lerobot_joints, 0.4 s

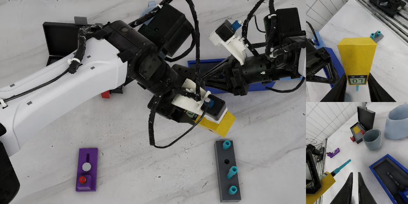R joints 7 109 74 -34 -57 -33, 382 -119 119, 9 85 -51, 81 -36 -46, 10. L joints -44 117 103 -53 30 80, 290 -83 148, -11 -59 -80, -79 54 -29, 44. Camera 10 -4 703, 47 1 -88, 0 -100 -1
{"right_j1.pos": 6.7, "right_j2.pos": 109.1, "right_j3.pos": 73.9, "right_j4.pos": -33.6, "right_j5.pos": -57.1, "right_j6.pos": -33.3, "right_grip.pos": 11, "left_j1.pos": -43.7, "left_j2.pos": 117.2, "left_j3.pos": 102.7, "left_j4.pos": -53.2, "left_j5.pos": 30.0, "left_j6.pos": 79.7, "left_grip.pos": 47}

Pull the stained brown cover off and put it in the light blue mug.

{"right_j1.pos": 6.7, "right_j2.pos": 109.1, "right_j3.pos": 73.9, "right_j4.pos": -33.6, "right_j5.pos": -57.1, "right_j6.pos": -33.3, "right_grip.pos": 10, "left_j1.pos": -44.4, "left_j2.pos": 124.9, "left_j3.pos": 114.3, "left_j4.pos": -71.0, "left_j5.pos": 14.8, "left_j6.pos": 94.1, "left_grip.pos": 41}
